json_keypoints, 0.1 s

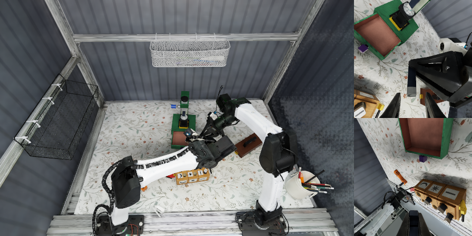R 340 -76 177, -16 70 -69, -22 -71 -67, 12. L 282 -78 205, 76 -9 -64, 43 -67 60, 31. Camera -122 54 880, 63 -1 -77, -2 -100 -1
{"right": {"points": [358.7, -160.9, 259.8, 343.4, -65.0, 187.5, 336.1, -87.8, 165.9]}, "left": {"points": [190.2, -66.7, 281.9, 292.7, -94.8, 220.6, 270.7, -60.3, 189.5]}}

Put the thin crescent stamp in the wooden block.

{"right": {"points": [358.7, -160.9, 259.8, 342.0, -69.3, 183.4, 337.5, -83.5, 170.0]}, "left": {"points": [200.9, -65.4, 274.1, 301.8, -95.4, 211.0, 279.7, -60.3, 180.2]}}
